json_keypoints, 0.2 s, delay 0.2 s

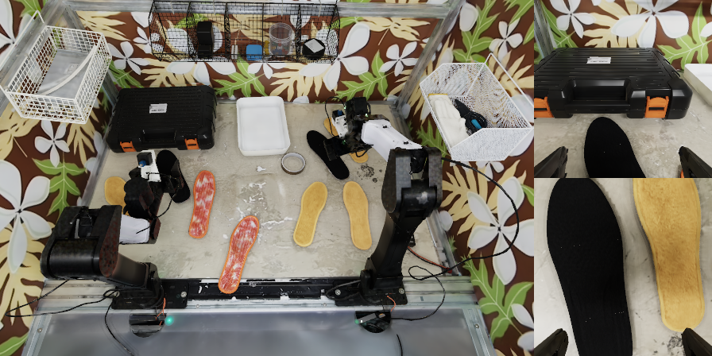R 453 -281 69, 37 0 -93, 27 -96 11, 90. L 361 304 119, 98 -2 -17, -1 -100 5, 90. Camera -147 8 871, 52 -3 -85, -2 -100 2
{"right": {"points": [409.1, -280.2, 180.4, 438.8, -228.0, 62.9, 468.1, -333.1, 74.8]}, "left": {"points": [242.5, 305.7, 139.4, 360.2, 248.9, 121.5, 361.2, 358.5, 115.8]}}

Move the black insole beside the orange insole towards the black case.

{"right": {"points": [435.1, -266.9, 172.7, 426.4, -215.8, 51.4, 467.6, -317.5, 55.3]}}
